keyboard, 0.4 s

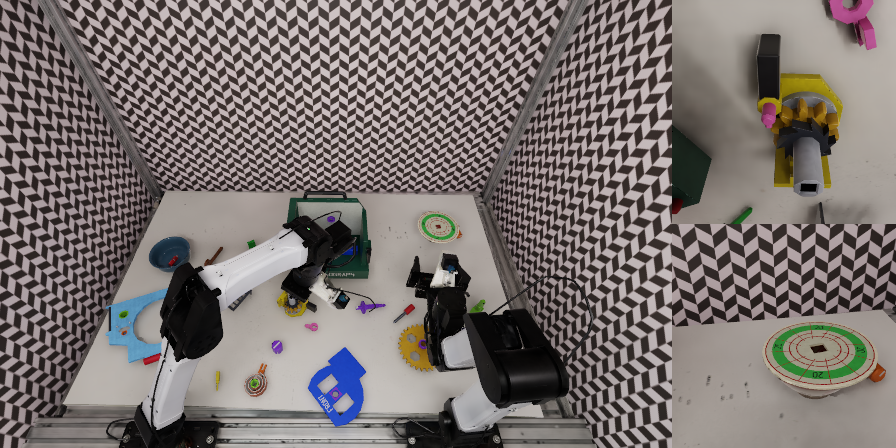R 255 735 477, 13 10 99, 99 3 -13, 94. L -88 757 419, -22 97 15, -48 2 -87, 43. Camera 870, 0 77 64, 100 0 0

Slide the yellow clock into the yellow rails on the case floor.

-
